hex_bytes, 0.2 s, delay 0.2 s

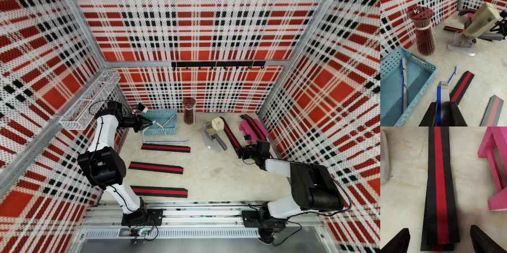R 349 753 425, -20 66 73, 96 0 27, 76. L -238 545 478, 74 53 42, 53 -7 -85, 15. Camera 798, 0 77 64, 100 0 0

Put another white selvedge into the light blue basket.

80080080080080080021E85073E8958698627DBFFF
